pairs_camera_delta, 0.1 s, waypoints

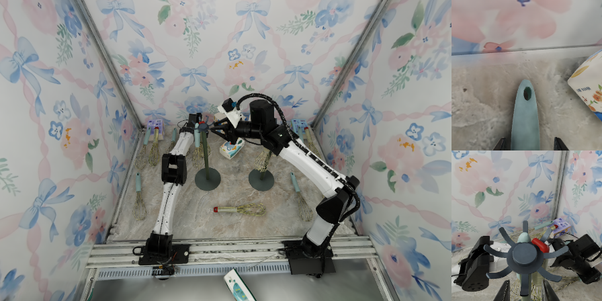R -37 -86 692, -91 -12 39, 35 -72 60, 26. L -136 -112 1185, 26 -9 96, 97 -2 -26, 41. Camera 913, 3 -60 -80

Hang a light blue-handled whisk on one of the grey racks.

R: rotation rx=+0.0 ry=+0.1 rz=-0.1 grip=+1 | L: position x=-1 y=+9 z=+6 rotation rx=-1.7 ry=+0.9 rz=+0.4 grip=-1
